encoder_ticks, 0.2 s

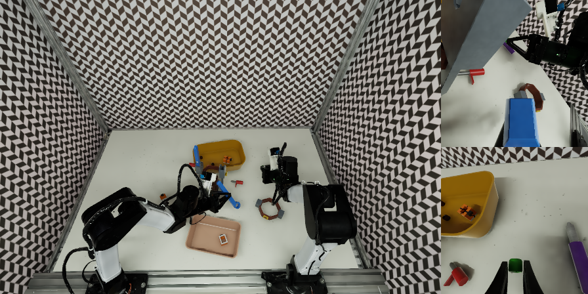R joints -1 99 40 25 -19 1, 432 -249 71, 77 33 -54, 26 -95 -20, 14. L joints -48 109 40 53 12 -39, 289 -78 99, 45 -85 -27, -55 -51 66, 12. Camera -114 -56 892, 63 0 -77, -1 -100 -1
2038,3176,2507,2335,1829,2059,14,1498,3286,2499,2652,2189,1607,12

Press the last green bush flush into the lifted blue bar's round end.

2055,3063,2503,2107,1784,2172,0,1498,3286,2499,2652,2189,1607,0
